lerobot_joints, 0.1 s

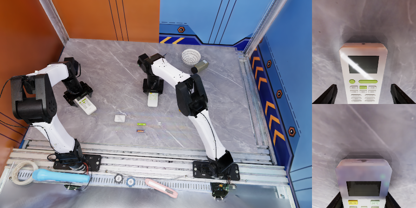R joints 39 143 126 -73 -1 38, 379 -6 18, 0 0 -100, -1 -100 0, 52. L joints 9 102 66 -53 1 -39, 304 354 35, 0 -1 -100, 75 -67 0, 78. Camera -162 -40 842, 50 2 -86, 6 -100 1
{"right_j1.pos": 38.6, "right_j2.pos": 143.5, "right_j3.pos": 125.6, "right_j4.pos": -72.6, "right_j5.pos": -0.6, "right_j6.pos": 38.3, "right_grip.pos": 57, "left_j1.pos": 9.3, "left_j2.pos": 102.0, "left_j3.pos": 65.6, "left_j4.pos": -53.3, "left_j5.pos": 0.6, "left_j6.pos": -38.8, "left_grip.pos": 85}

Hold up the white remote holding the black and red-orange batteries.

{"right_j1.pos": 38.6, "right_j2.pos": 143.5, "right_j3.pos": 125.6, "right_j4.pos": -72.6, "right_j5.pos": -0.6, "right_j6.pos": 38.3, "right_grip.pos": 12, "left_j1.pos": 9.5, "left_j2.pos": 104.6, "left_j3.pos": 64.8, "left_j4.pos": -51.2, "left_j5.pos": 0.6, "left_j6.pos": -38.3, "left_grip.pos": 85}
